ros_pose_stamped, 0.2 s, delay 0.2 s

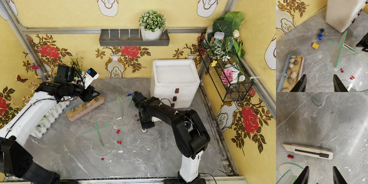R 315 -132 69, 16 -1 -99, -97 -20 -16, 42. L 393 131 272, 50 -54 -68, -73 -69 1, 44. Camera -138 -71 894, 64 -2 -76, -2 -100 1
right_pose: {position: {x: 0.3147, y: -0.1315, z: 0.0693}, orientation: {x: -0.772, y: 0.630, z: -0.067, w: 0.047}}
right_gripper: {position: 0.0416}
left_pose: {position: {x: 0.3927, y: 0.1307, z: 0.2717}, orientation: {x: 0.843, y: -0.360, z: 0.365, w: 0.164}}
left_gripper: {position: 0.0437}

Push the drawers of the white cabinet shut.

right_pose: {position: {x: 0.3488, y: -0.1730, z: 0.1905}, orientation: {x: -0.884, y: 0.414, z: -0.213, w: 0.032}}
right_gripper: {position: 0.0251}
left_pose: {position: {x: 0.3927, y: 0.1307, z: 0.2718}, orientation: {x: 0.842, y: -0.360, z: 0.366, w: 0.164}}
